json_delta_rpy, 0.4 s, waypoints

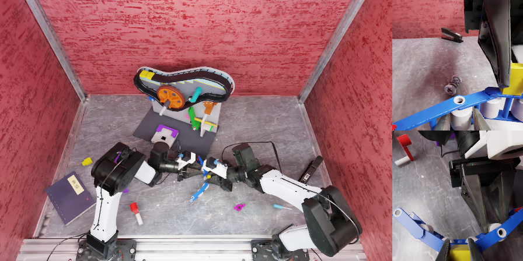R 239 -55 103, 13 79 -60, 98 -18 -2, 18. L 292 -26 69, -5 -99 -16, -100 5 1, 26. Camera -132 21 962, 57 -3 -82, -1 -100 3

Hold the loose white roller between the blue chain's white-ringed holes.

{"right": {"grip": 0.00}, "left": {"position": {"x": 1.4, "y": 11.9, "z": 1.4}, "rotation": {"roll": 0.0, "pitch": -0.1, "yaw": 0.5}, "grip": 0.27}}
